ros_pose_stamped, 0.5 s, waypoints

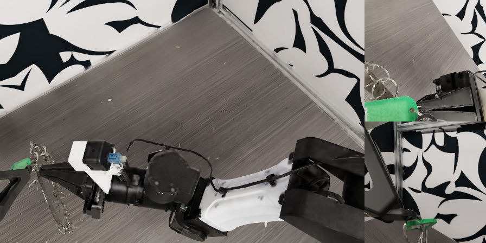R 427 31 239, 66 72 20, 74 -68 1, 3. L 422 71 279, 25 -84 -48, -57 -53 63, 17. Camera 136 -4 753, 41 -30 -86, -59 -81 0
right_pose: {position: {x: 0.4272, y: 0.0313, z: 0.2388}, orientation: {x: -0.576, y: -0.259, z: -0.712, w: 0.308}}
right_gripper: {position: 0.0026}
left_pose: {position: {x: 0.4218, y: 0.0710, z: 0.2791}, orientation: {x: 0.835, y: -0.206, z: 0.259, w: 0.441}}
left_gripper: {position: 0.0169}

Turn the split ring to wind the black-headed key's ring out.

right_pose: {position: {x: 0.4283, y: 0.0252, z: 0.2373}, orientation: {x: -0.576, y: -0.246, z: -0.716, w: 0.307}}
right_gripper: {position: 0.0000}
left_pose: {position: {x: 0.4309, y: 0.0771, z: 0.2556}, orientation: {x: 0.845, y: -0.184, z: 0.243, w: 0.440}}
left_gripper: {position: 0.0095}
